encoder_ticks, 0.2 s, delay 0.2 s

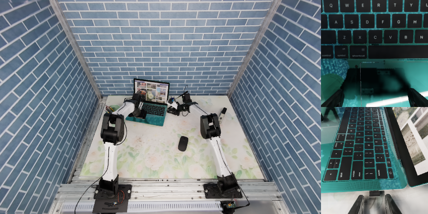R joints 14 156 129 -24 -46 -47, 580 -35 14, 25 80 -54, 96 -25 8, 29. L joints -11 132 105 -43 0 0, 511 205 25, 33 -7 -94, -21 -98 0, 84. Camera -146 39 892, 66 0 -75, -1 -100 0
2210,3822,3517,1778,1529,1515,29,1922,3545,3238,1555,2050,2053,84

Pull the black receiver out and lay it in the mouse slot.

2217,3841,3532,1784,1524,1519,16,1923,3554,3238,1551,2054,2052,84
